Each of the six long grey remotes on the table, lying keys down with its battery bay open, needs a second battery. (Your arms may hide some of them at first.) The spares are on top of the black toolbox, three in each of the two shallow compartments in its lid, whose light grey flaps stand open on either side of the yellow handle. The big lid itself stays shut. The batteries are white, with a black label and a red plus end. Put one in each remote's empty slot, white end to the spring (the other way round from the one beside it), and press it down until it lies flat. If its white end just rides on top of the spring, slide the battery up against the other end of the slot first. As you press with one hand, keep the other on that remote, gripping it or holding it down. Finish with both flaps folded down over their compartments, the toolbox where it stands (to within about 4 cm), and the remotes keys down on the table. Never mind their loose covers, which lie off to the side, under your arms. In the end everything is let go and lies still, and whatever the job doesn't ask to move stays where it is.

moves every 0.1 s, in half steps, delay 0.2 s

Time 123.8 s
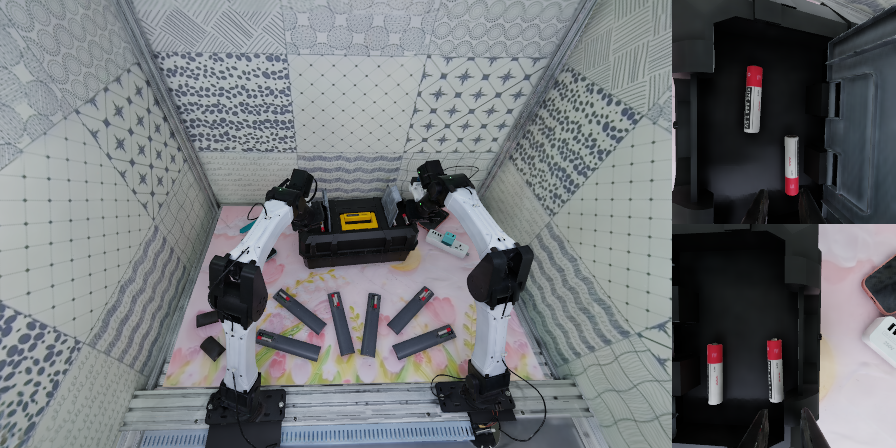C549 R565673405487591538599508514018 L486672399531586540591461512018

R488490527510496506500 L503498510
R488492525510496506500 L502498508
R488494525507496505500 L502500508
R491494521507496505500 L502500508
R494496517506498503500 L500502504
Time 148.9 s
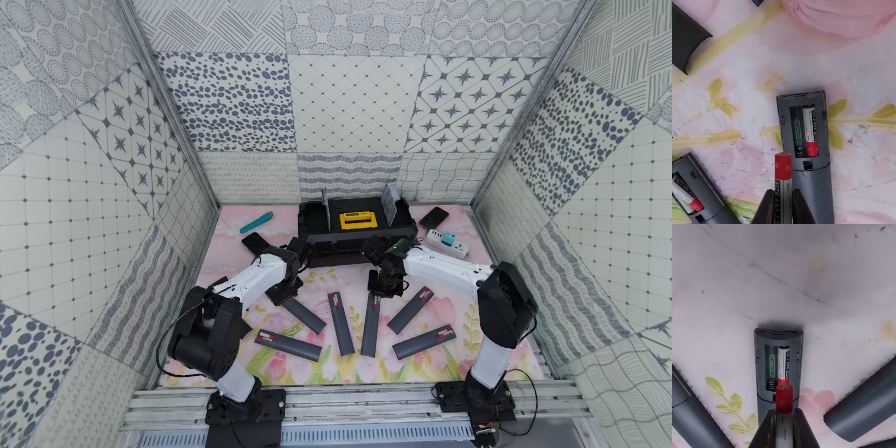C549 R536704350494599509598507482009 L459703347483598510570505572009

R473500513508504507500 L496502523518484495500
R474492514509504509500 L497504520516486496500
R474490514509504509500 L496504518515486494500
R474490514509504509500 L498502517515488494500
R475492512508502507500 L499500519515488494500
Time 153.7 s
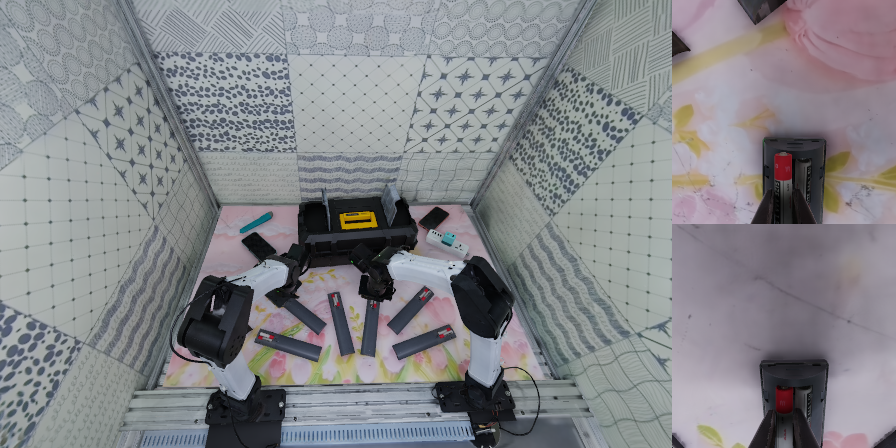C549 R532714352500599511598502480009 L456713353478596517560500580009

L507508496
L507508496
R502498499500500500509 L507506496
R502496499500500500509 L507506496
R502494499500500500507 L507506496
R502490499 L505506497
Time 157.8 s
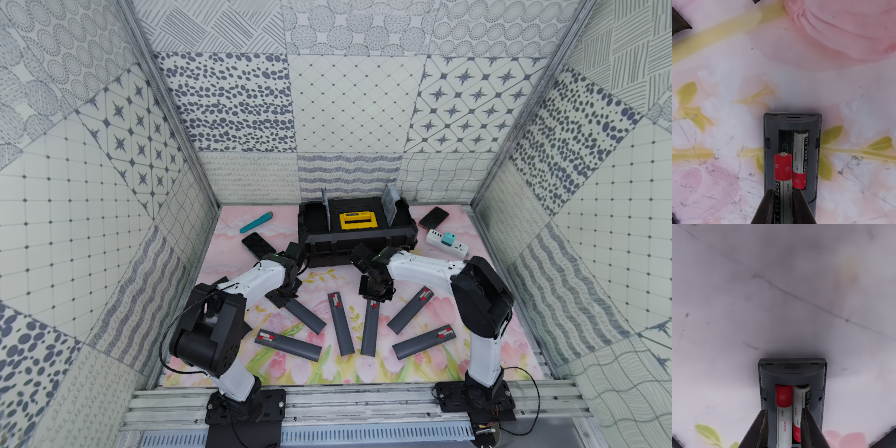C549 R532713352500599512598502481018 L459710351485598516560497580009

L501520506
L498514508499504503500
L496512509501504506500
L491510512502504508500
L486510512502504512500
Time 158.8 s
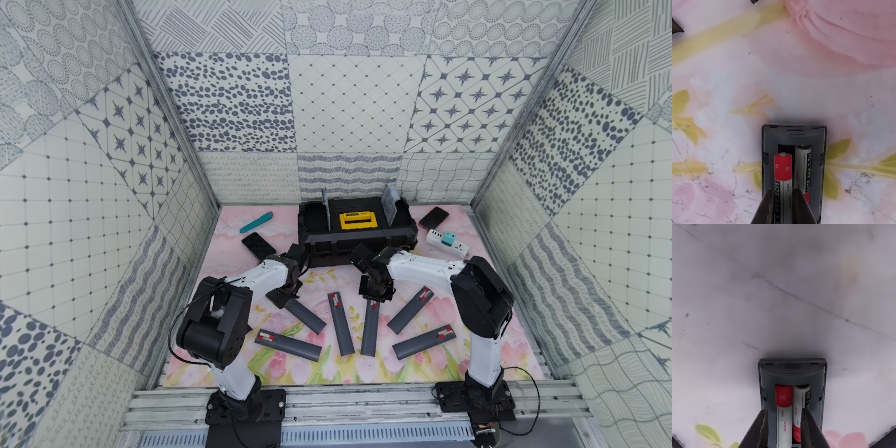C549 R532713352500599512598502481018 L458712352482597515560498580009

L494508506499504507500
L496508505498504505500
L496504502
hold
hold
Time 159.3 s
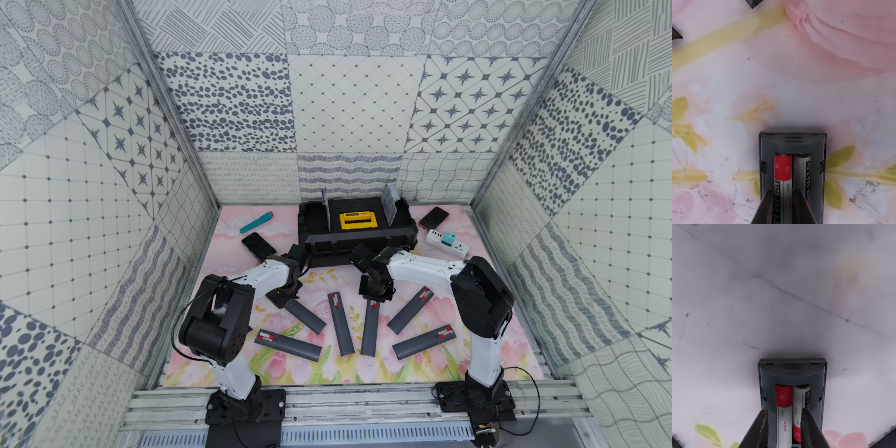C549 R532713352500599512598502481018 L457714352480597515561501579009

hold
hold
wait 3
L501496502500498500509
L501494502500498500509
L501492502502498499507
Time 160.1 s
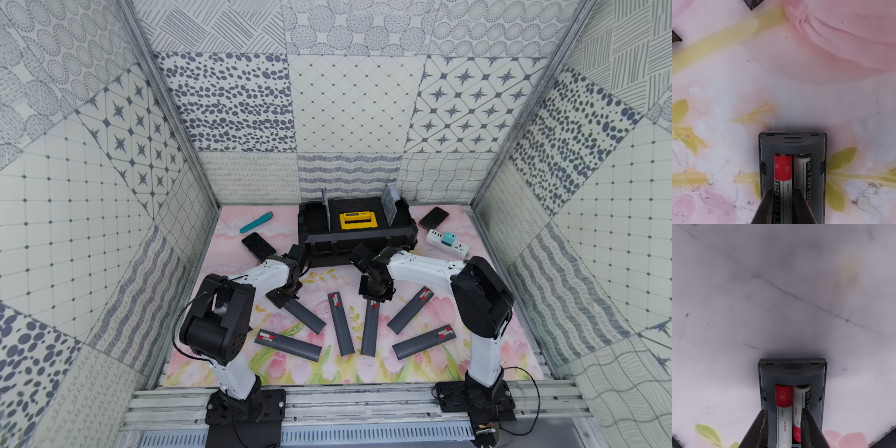C549 R532713352500599512598502481018 L457714352479597515562501579011

L502490504
R483464486500492500500 L502466499
R467430473501486502500 L501442497501496497500
R432420446504470503507 L494432476503480489490
R408424420505460502507 L486432453506466483490
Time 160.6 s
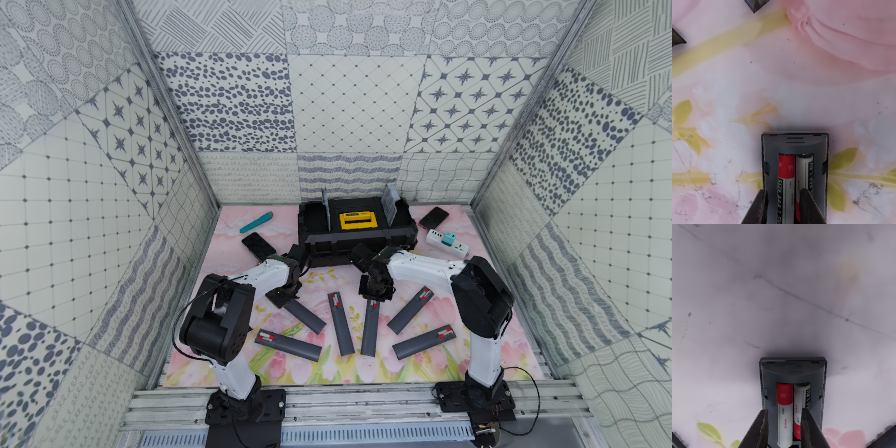C549 R531710351500599511598502482018 L457712352479597514562502579018

R399438405505452502500 L478448427505452477495
R401450404505452502500 L477468412501446472500
R404470409507452501500 L479486404495442471500
R402486413508452498500 L483494407495442471500
R399514412509452495500 L487502409496440468500
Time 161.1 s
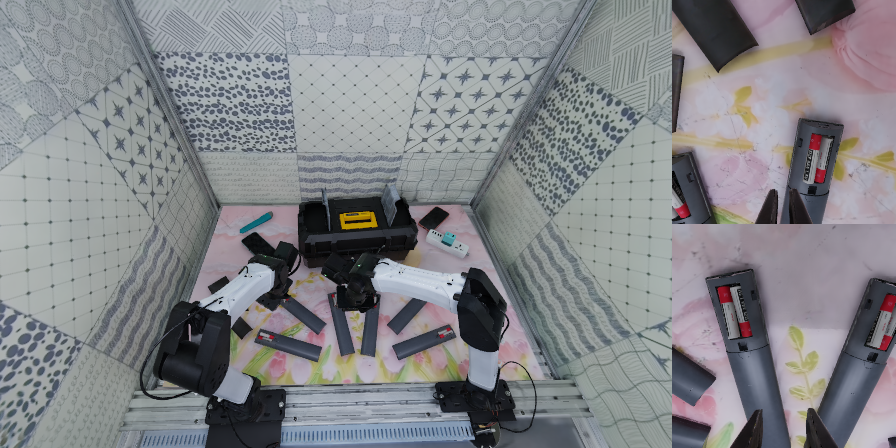C549 R509697335492599515599506513024 L452702343485598516540492591006

R396530411508452493500 L487510411496440468500
R406538417509456495500 L490516419497444470500
R412536427510458497500 L495520429496448472500
R435536449509470500500 L503522448495456475500
R450536468507478501500 L507524462496462477500
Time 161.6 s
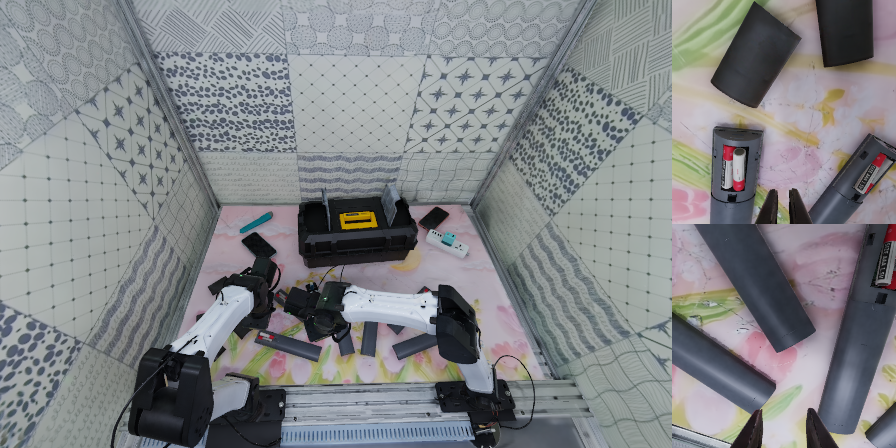C549 R489702317489598516590503544024 L445703328494599512505488599006

R471536484505488502500 L512524475497470479500
R478534494504492503500 L512522484499474482500
R481530494504494503500 L514516492502480483500
R486528492 L514514497501484486500
R492528490 L514508497502488487500
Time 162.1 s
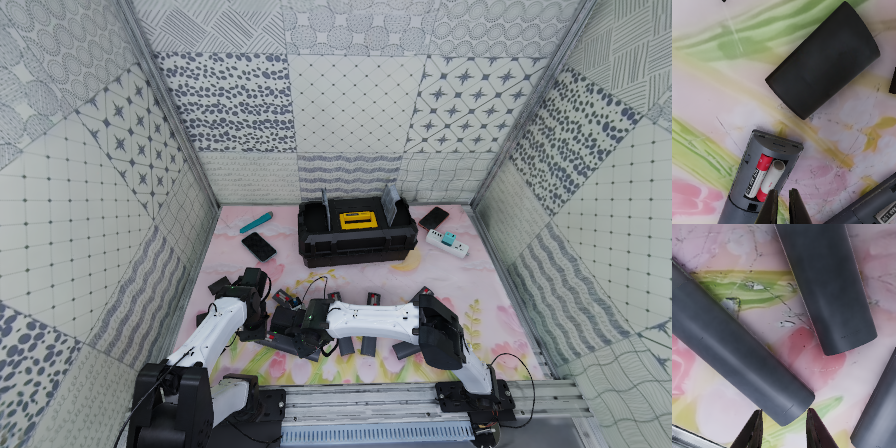C549 R483706314487598518585502552024 L444708323499600509487491599006

R494524489 L514504497501492490500
R497520490 L512504493500494491500
R499520489 L512504493500496491500
R499520489 L511504491500496491500
R499520489 L511504491500496491500
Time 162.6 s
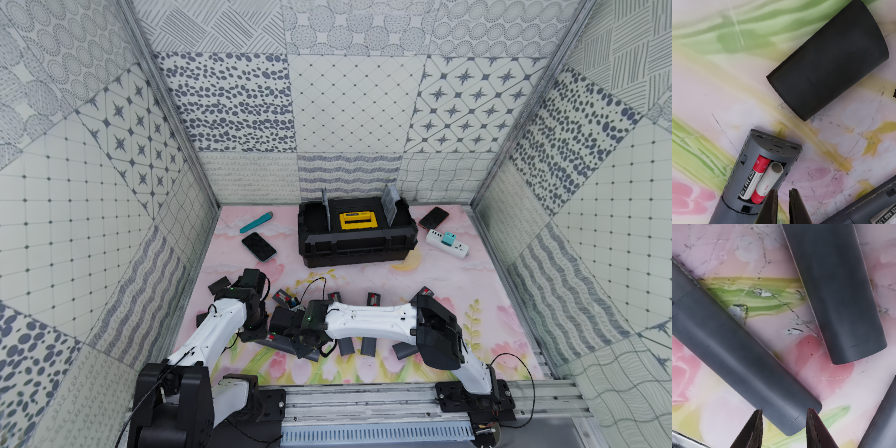C549 R482707314486597518585503552024 L445708324500599511484490598006

R501518490 L508500493499496494500
R503514494 L506498499
R502506499
hold
hold
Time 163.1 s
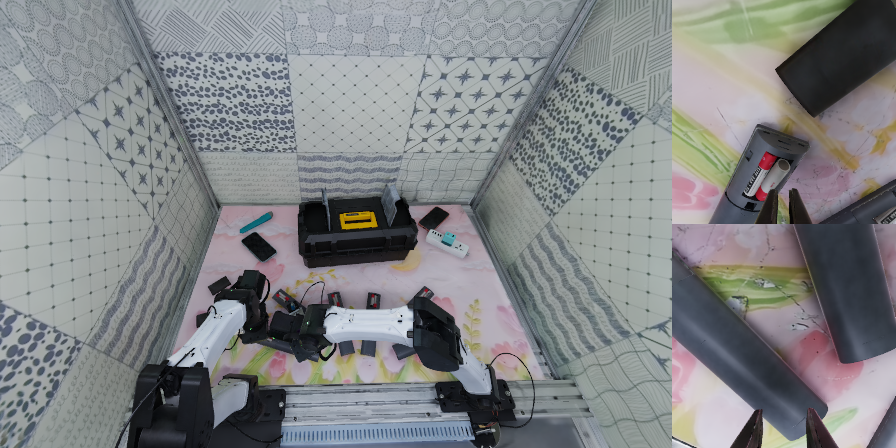C549 R482710312487597518585501553024 L446709323504599510481491598006

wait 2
R504510503501500497500 L498504501
R506520503502500495500 L495510503495500503500
R506530503501500493500 L495518503492500502500
R506536503501500493500 L496524502490500503500
R505530502499500494500 L496526505490500503500
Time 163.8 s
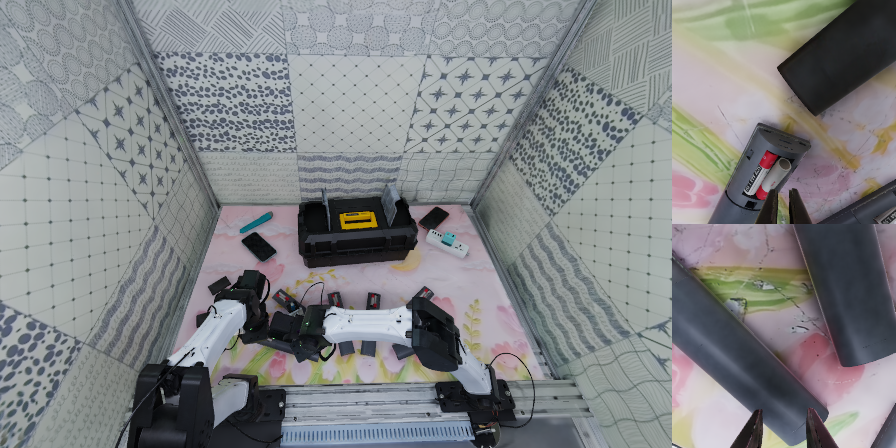C549 R482712313488598519585500553024 L446710323504600508481493598006

R504520500 L497526506492500502500
R503514501 L505522504492502498500
R503514501 L513516502493502492500
R503514501 L516516500494500489500
R503514501 L515516498494500489500
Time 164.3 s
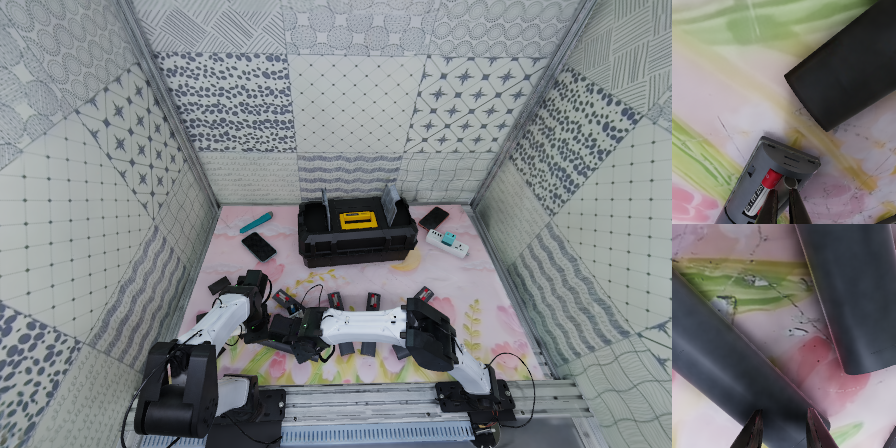C549 R482714313490598519584499554024 L446713323503600502481498598006

R503514501 L516524496495502491500
R503514501 L509528491495502496500
R503514501 L505536488
R503514501 L503544485
R503514501 L506544481
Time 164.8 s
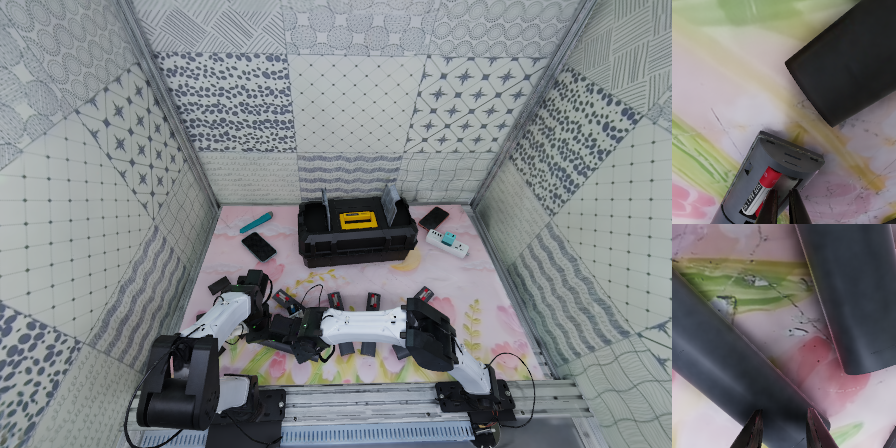C549 R482714313490598519584499554024 L448715323507600502481500598006

R503514501 L507544480
R503514501 L508522486493500499500
R503514501 L507506492493500499500
R503514501 L508496493493500499500
R503514501 L508498493493502499500
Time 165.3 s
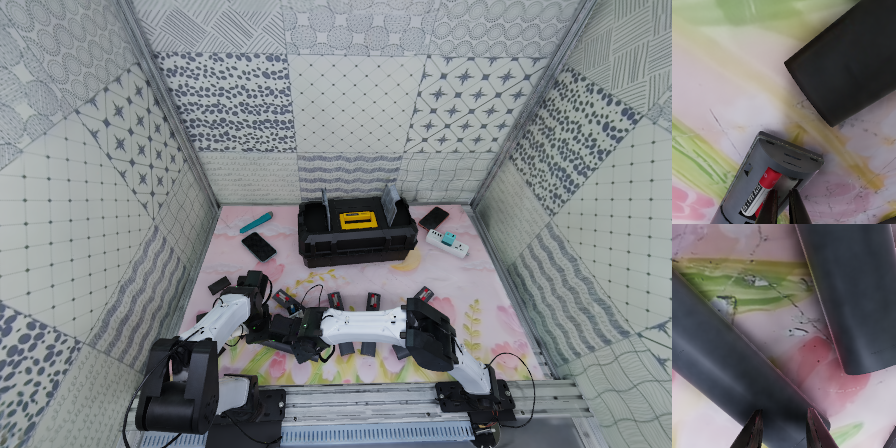C549 R482714313490598519584499554024 L448715323507600503480499598006

R503514501 L507490496495502498500
R503514501 L505482497
R503514501 L503478501
R504514500 L504476503
R503514501 L501476502
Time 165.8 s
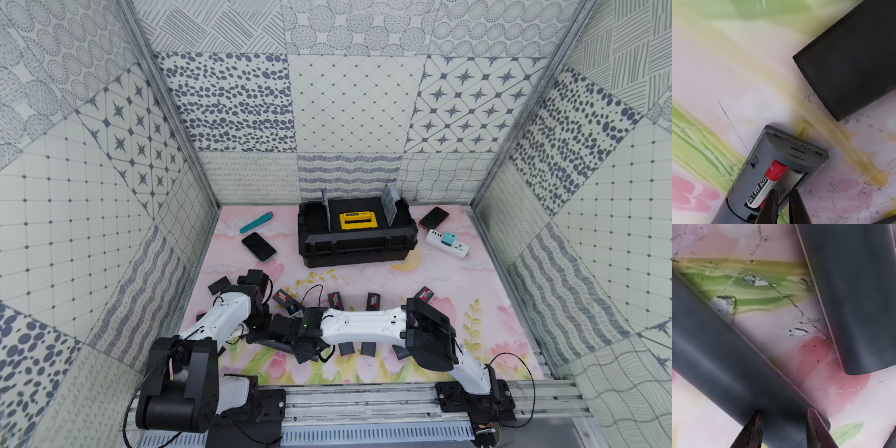C549 R482714313490598519584499554024 L448713323508600501480501598006

R503514501 L501476502
R503514501 L501476502
R503514501 L503480501
R503514501 L503486501
R503514501 L502492499
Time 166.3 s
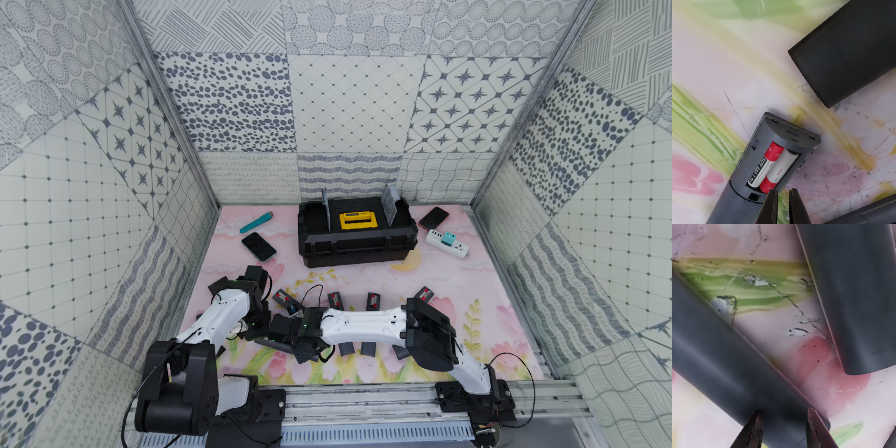C549 R482714313490598519584499554024 L448709323508600500480501598006

R503514501 L503494501
R503514501 L504494503
R503514501 L502494504
R503514501 L502494504
R503514501 L501496502
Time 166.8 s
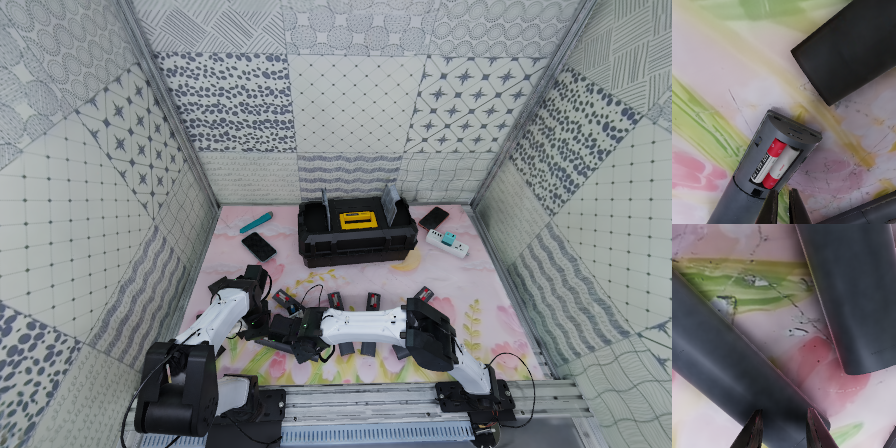C549 R482714313490598519584499554024 L448709323508600500480502598006

R503514501
R503514501
R503514501
R504514500
R505492502 L503480514500504500500
R511470503 L505460525501508502500
R523440513501508497500 L507456553503516501500
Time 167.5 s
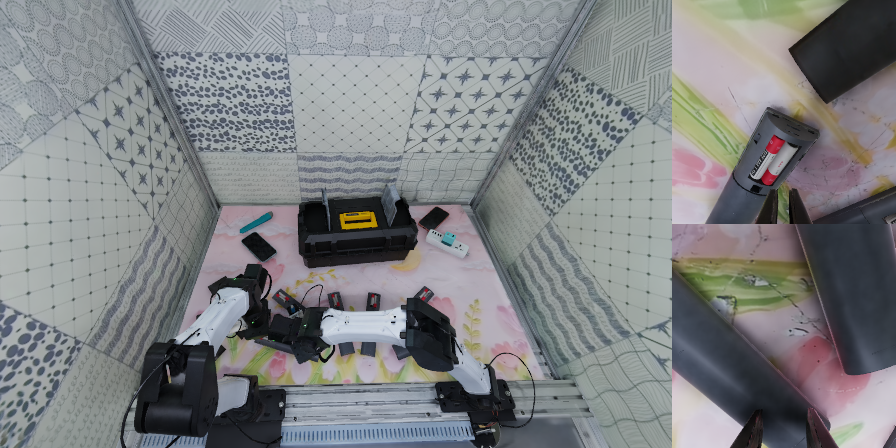C549 R482714313490598519584499554024 L448708323508600500480502598006

R533410523504514498500 L507468567501524502500
R535404559513540507500 L513494573496528502500
R530404591522562515500 L521506580499532503500
R520420610526576522500 L533518576501532502500
R510442613528578526500 L538526577504530503500
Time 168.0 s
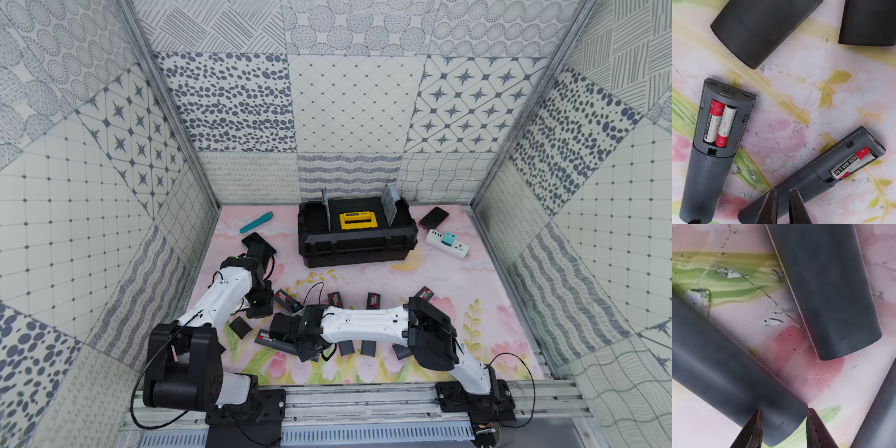C549 R487711317496597522589493544024 L451700338509600502492498600006

R496460584524562523500 L537534562505524502500
R484476562521546521500 L532538549506518503500
R476488536514530517500 L525536532506514503500
R477500524509520513500 L519534526506512503500
R480496518508514510500 L513530520504508503500
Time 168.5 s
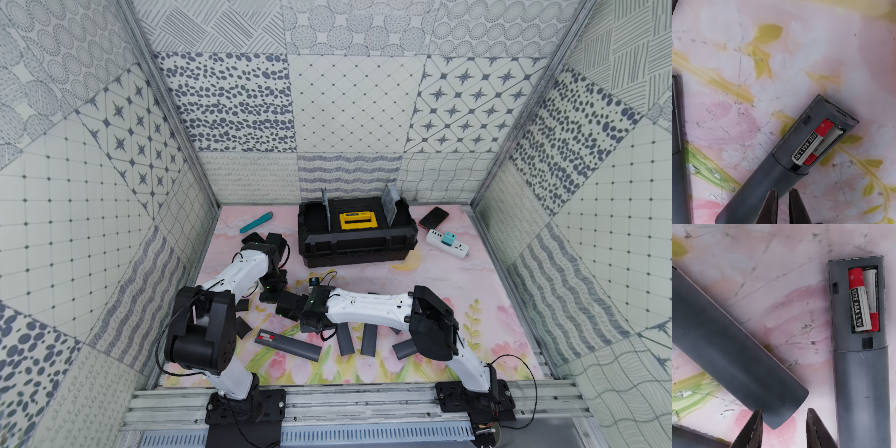C549 R488709332498594535599498511024 L459705348509600502508497600006

R482490517508512510500 L507530517502506504500
R484478516505510509500 L503526510
R486472512505508509500 L499520507
R488468511505506509500 L497518504
R494470510504506507500 L497518504
